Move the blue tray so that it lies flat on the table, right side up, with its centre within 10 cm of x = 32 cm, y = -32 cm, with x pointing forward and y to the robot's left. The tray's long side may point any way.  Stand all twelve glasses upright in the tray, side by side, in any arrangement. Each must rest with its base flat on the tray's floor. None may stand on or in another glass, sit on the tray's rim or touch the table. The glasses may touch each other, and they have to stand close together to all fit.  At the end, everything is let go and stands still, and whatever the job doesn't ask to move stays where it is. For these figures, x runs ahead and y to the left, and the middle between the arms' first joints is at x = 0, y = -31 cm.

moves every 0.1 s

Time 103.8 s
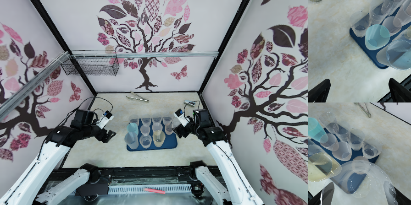C551 R534648324455571553575498566082 L430646318532583546581500442089

R497539465498495502490 L490490500499504499500
R493542469499495502490 L490490499500504499500
R491539480500496502490 L491491499500504499500
R489533489501497502490 L493491498500504499500
R490526496502499502490 L495491498499505498500
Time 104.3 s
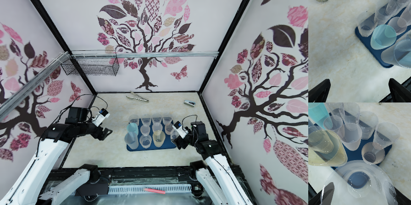C551 R533663314452573549571500570082 L424644320532583546582501443089

R493523499502500502490 L497492497499505498500
R496516500503501502490 L499493496499504498500
R497513502503501502490 L500493495499504498500
R496511502503501502490 L500493495500504498500
R496511502502501502490 L499493496500503498500
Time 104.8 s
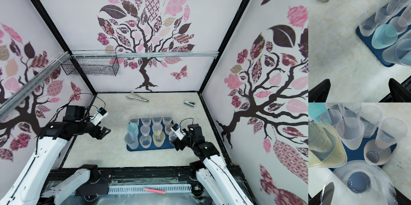C551 R531669314452572550571500570082 L422643321532583546581500442089

R496512501 L500493496500503498500
R497511501 L501493496500503498500
R497512501 L501493496500503498500
R497512500 L500493496499503498500
R498510499 L501494496499503498500
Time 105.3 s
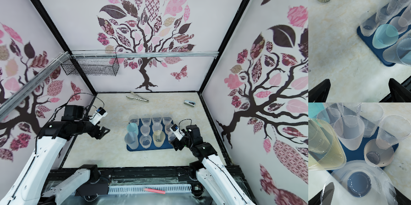C551 R530672315452571550572500570082 L421643321532583546581500442089

R498507498 L502494496499503498500
R499505498 L503495495500503498500
R499505498 L503494495500503498500
R499506497 L503494495500503498500
R499506497 L503495496
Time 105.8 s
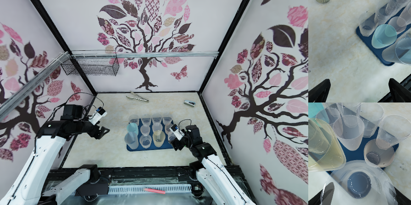C551 R530673316451571551572500569082 L421642321534583545580499440089

R499504497 L502497497
L501499498
hold
hold
hold
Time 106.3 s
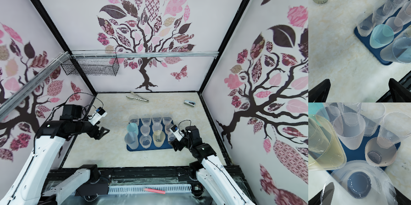C551 R530673315451571551572500569082 L422641320535583544579498439089

hold
hold
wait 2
R497510502
R494520504
R493524505
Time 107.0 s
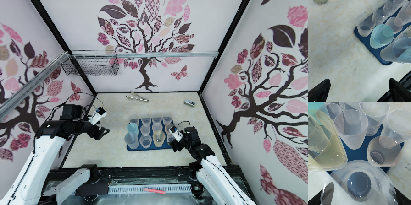C551 R528678315450572549571501570082 L422641320535583544579498439089

R495520507
R497508510503502500490
R497502511505502501490
R499499509504501501490
R500499506
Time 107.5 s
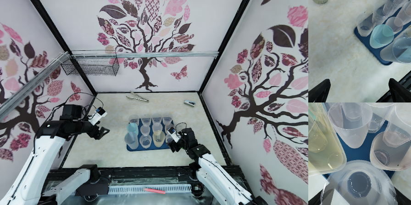C551 R527682316450571550571501570082 L422641320535583544579498439089

R501499504
R501499503
R501500502
R501500502
R501500501500501499514
